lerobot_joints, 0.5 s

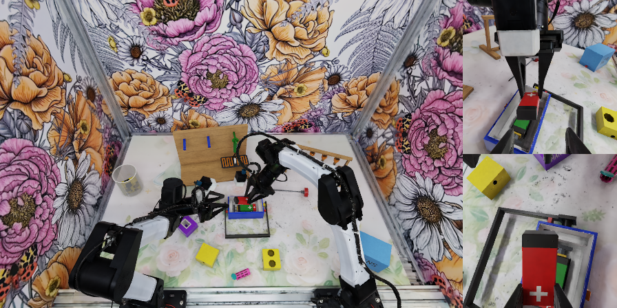R joints 28 129 107 -73 -42 -77, 319 -6 97, -35 56 -75, 93 29 -22, 26. L joints -13 84 27 31 57 11, 280 90 142, 28 -93 -24, -93 -32 18, 44. Camera -134 67 880, 65 -1 -76, -1 -100 0
{"right_j1.pos": 27.6, "right_j2.pos": 129.0, "right_j3.pos": 107.2, "right_j4.pos": -72.6, "right_j5.pos": -41.9, "right_j6.pos": -76.5, "right_grip.pos": 28, "left_j1.pos": -13.2, "left_j2.pos": 83.6, "left_j3.pos": 27.1, "left_j4.pos": 30.7, "left_j5.pos": 57.5, "left_j6.pos": 11.1, "left_grip.pos": 47}

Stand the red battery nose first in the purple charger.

{"right_j1.pos": 28.1, "right_j2.pos": 125.7, "right_j3.pos": 105.6, "right_j4.pos": -72.5, "right_j5.pos": -44.9, "right_j6.pos": -77.3, "right_grip.pos": 17, "left_j1.pos": -13.2, "left_j2.pos": 83.6, "left_j3.pos": 27.1, "left_j4.pos": 30.7, "left_j5.pos": 57.5, "left_j6.pos": 11.1, "left_grip.pos": 47}
